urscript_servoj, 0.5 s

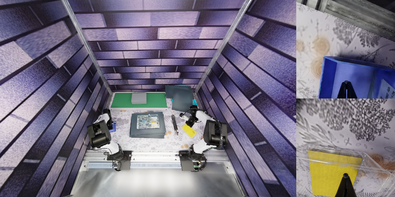R joints -8 94 55 -52 0 -56, 260 -343 42, -1 0 -100, 73 -69 -1, 2. L joints 23 94 53 -48 -17 -88, 223 457 39, -11 29 -95, 93 37 0, 5. Camera -99 47 920, 63 1 -78, 0 -100 -2
servoj([-0.1385, 1.6436, 0.9578, -0.9063, -0.0044, -0.9705]) # right
rq_move(250) # right
servoj([0.4068, 1.6491, 0.9165, -0.8415, -0.3007, -1.5427]) # left
rq_move(243) # left

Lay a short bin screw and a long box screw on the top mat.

servoj([-0.1347, 1.5776, 1.0689, -1.0831, 0.0071, -0.9681]) # right
rq_move(255) # right
servoj([0.3731, 1.5804, 1.0206, -1.0243, -0.3054, -1.5861]) # left
rq_move(255) # left
